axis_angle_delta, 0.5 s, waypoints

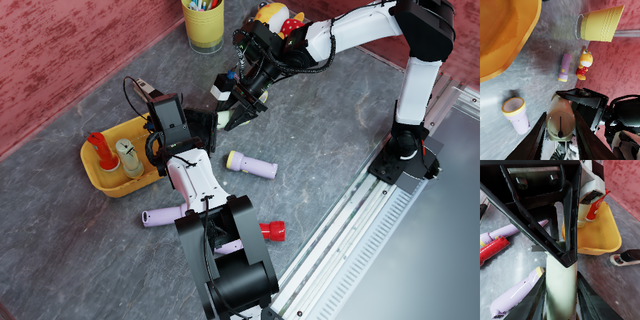R 346 -35 120, 19 81 -56, 98 -22 2, 36. L 349 0 144, 25 -79 -57, 27 -51 82, 35. Camera -27 365 862, 32 -40 -86, -77 -63 0

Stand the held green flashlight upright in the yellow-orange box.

right position: -0.1 0.1 0.0; rotation: 0.08 0.05 1.00 0.5; gripper: 0.0
left position: 0.3 -0.2 -0.3; rotation: 0.55 0.48 -0.68 0.4; gripper: 0.0
